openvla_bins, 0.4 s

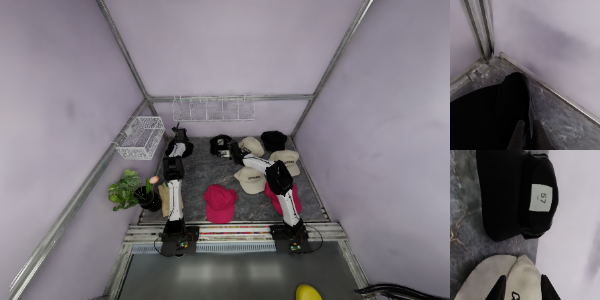R 43 -2 995, -18 -25 95, -8 -96 -27, 36. L -381 -96 1118, -44 -23 87, 80 -54 26, 7. Camera 872, 0 -63 -77

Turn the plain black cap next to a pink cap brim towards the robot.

128 128 128 128 128 128 100 128 130 130 128 128 128 0
